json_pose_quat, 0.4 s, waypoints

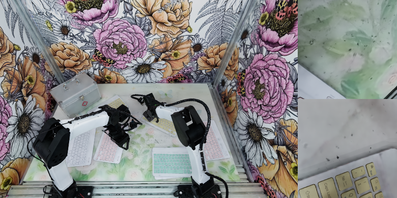R 454 -79 26, 52 13 -84, 63 -73 27, 39. L 212 65 75, -25 -24 -94, -66 -67 35, 41. Camera -147 -66 877, 65 0 -76, -1 -100 0
{"right": {"position": [0.454, -0.079, 0.026], "rotation": [0.040, 0.888, 0.365, 0.276], "gripper": 0.039}, "left": {"position": [0.212, 0.065, 0.075], "rotation": [0.161, 0.911, -0.374, -0.074], "gripper": 0.041}}

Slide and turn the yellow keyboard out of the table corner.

{"right": {"position": [0.384, -0.070, 0.002], "rotation": [0.009, 0.876, 0.435, 0.209], "gripper": 0.040}, "left": {"position": [0.211, 0.065, 0.075], "rotation": [0.162, 0.910, -0.374, -0.074], "gripper": 0.040}}
